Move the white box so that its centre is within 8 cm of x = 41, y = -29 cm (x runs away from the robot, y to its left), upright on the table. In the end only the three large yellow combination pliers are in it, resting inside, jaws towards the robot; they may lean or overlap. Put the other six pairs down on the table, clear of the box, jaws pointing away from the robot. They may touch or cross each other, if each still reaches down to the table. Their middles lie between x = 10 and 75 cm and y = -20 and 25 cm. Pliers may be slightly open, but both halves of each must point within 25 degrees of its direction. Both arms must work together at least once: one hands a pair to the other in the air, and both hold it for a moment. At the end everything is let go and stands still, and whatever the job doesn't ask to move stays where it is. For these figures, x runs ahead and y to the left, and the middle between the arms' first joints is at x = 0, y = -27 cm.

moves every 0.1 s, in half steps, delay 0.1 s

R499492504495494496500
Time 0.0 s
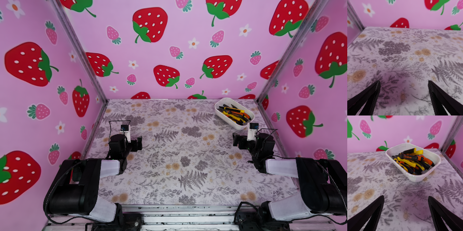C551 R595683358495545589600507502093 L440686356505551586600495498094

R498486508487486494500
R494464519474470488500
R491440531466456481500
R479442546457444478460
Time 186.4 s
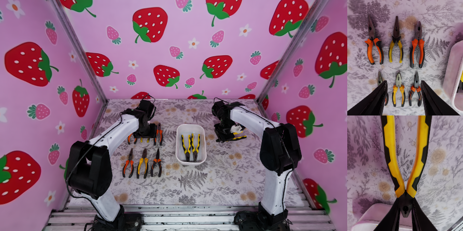C551 R564686350509600499531496405023 L463674351498597526600501502065

R415438476515422498490
R415438476517422499490
R417442476517422499490
R419446477515422498490
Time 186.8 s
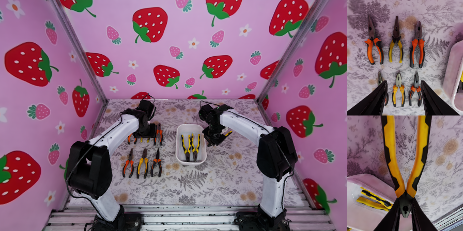C551 R549683343508600502566496425023 L463674351498597526600501502065

R419448477515422498490
R416444480516422501490
R412440485518422503490
R407438490519422506490
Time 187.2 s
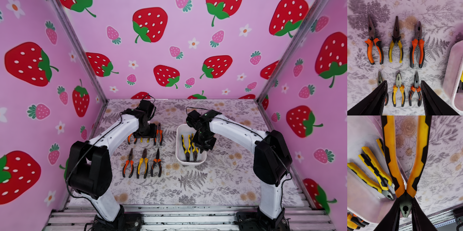C551 R536682335507600504590495457023 L463674351498597526600501502065

R420444496519434506490
R433454500517446505490
R460464508514466502490
R478470518514482502490
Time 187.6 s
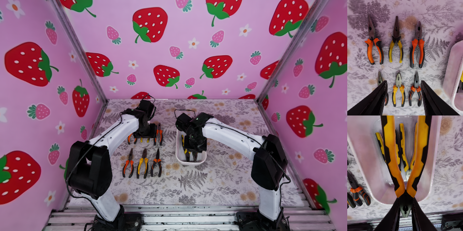C551 R525678331503600508599498488023 L463674351498597526600501502065

R487472523513492504490
R488472524513496504490
R487472523515496505490
R487472523515498505490
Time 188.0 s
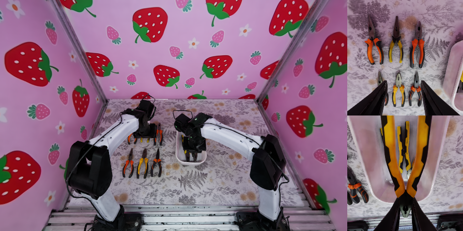C551 R524678330504600507600497494023 L463674351498597526600501502065

R486470525515498507490
R486472525515500507490
R486472525515500507490
R486470525515500507490
R486472525515500507490
R486470525515500507490
R486470525515500507490
R486472525515500507490
R486472525515500507490
R486470525515500507490
R486472525515500507490
R486470525515500507490
R484470524515500507490
R484472524515500507490
R486470525515500507490
R486470525515500507490
R486470525515500507490
R486472525515500507490
R486472525515500507490
R487474523515500505490
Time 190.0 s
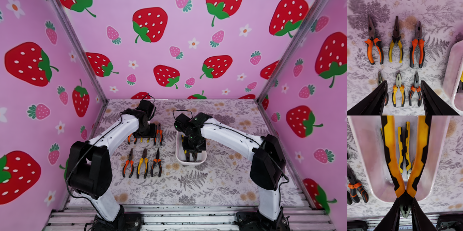C551 R524678330504600508600497494023 L463674351498597526600501502065

R487474521513500504490
R487474521513500506490
R487476521513500506490
R490478518513500504490
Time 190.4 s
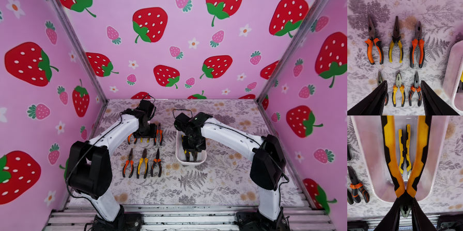C551 R524677331503600509600497494023 L463674351498597526600501502065

R490478518511500504490
R490490518511500504490
R490500518511500505490
R490526518511500505490
R493554515511500504490
R493566515511500504490
R490566520513500506490
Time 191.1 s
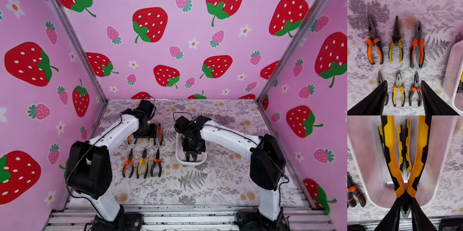C551 R524683330504600508600496494023 L463674351498597526600501502065

R483558526515500507490
R480550530514500509490
R481540528514500509490
R483532526515500507490
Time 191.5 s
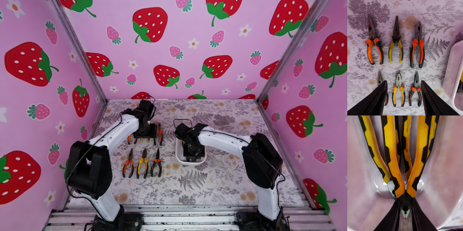C551 R525694330505600508600496494023 L463674351498597526600501502065

R485522522513500506490
R487514521511500505490
R490512518511500505490
R488512517509500505490
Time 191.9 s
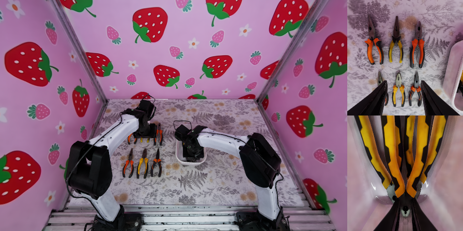C551 R524697330504600509600497494023 L463674351498597526600501502065

R489512515509500505490
R489510515507500504490
R489510515507500504490
R489510515507500504490
R489510515507500504490
R489510515509500505490
R490510514507500504490
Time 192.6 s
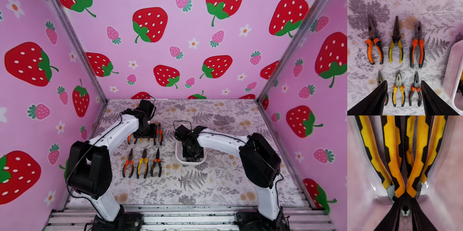C551 R524697331504599510600497495023 L463674351498597526600501502065

R490510512507500504490
R493508510505500504514
R493506508505500504512
R497500503505500504511
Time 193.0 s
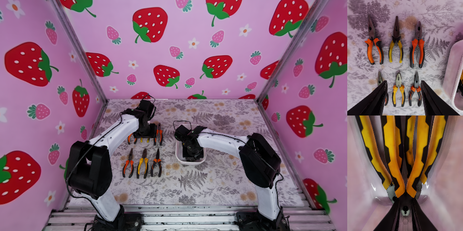C551 R524697331504599511600497495029 L463674351498597526600501502065

R501492496
R502454494
R500416494
R504384508508500502500
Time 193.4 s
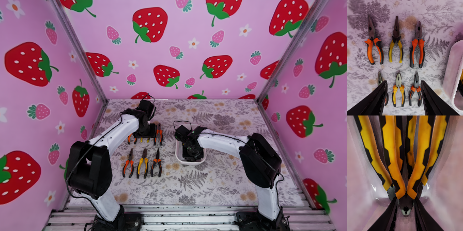C551 R524697331503599512600498495034 L463674351498597526600501502065

R508358521513498504500
R524356549522496503500
R541364571529492501500
R547390573528492496500
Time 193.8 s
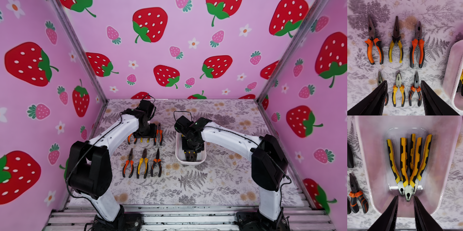C551 R523681337499598520600502496034 L463674351498597526600501502065

R543410565526492496500
R525434535518492497500
R513448512511492499500
R506456500508494500500
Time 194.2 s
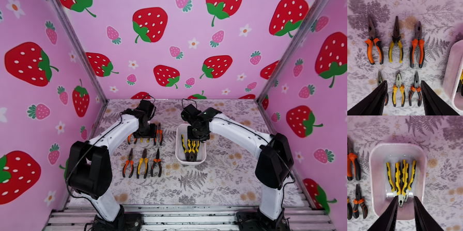C551 R529673347501596529600499498034 L463674351498597526600501502065

R504458499508498502500
R503458499507498504500
R503458499507500504500
R503458497507500504500
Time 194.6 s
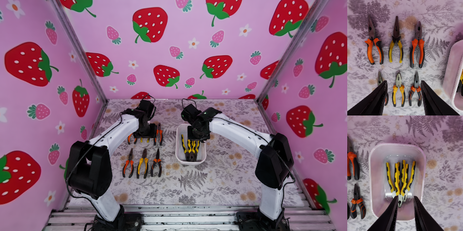C551 R529673348502595530600498500034 L463674351498597526600501502065

R503458497507500504500
R503458497507500504500
R503458497505500504500
R503458497505500504500
R501458496505500504500
R501460498507500504500
R501460498507500504500
R501460498507500504500
R501460498507500504500
R501460498506500506500
R501460498506500506500
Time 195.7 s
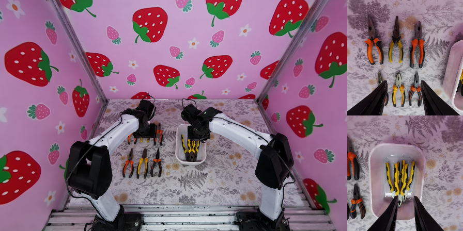C551 R529672348502595530600498500034 L463674351498597526600501502065

R501464498505500504500
R501470498
R501474496
R501476496
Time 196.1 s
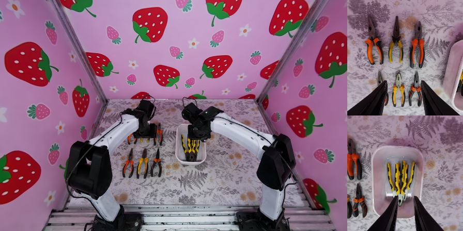C551 R529671348501595531600499500034 L463674351498597526600501502065

R501478496
R501478496
R501478496
R501478496
R501478496
R501478496
R501478498
R498482499
R498488499
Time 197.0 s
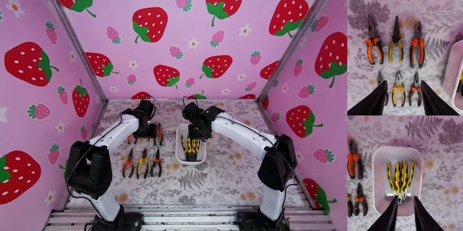C551 R530669347501595532600499500034 L463674351498597526600501502065

R498496499
hold
hold
hold
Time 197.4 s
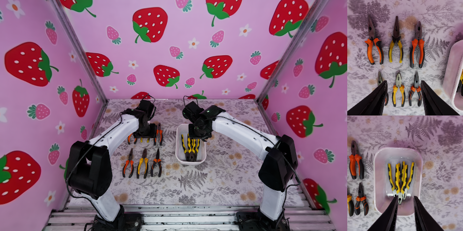C551 R530668348501595532600499500034 L463674351498597526600501502065

done
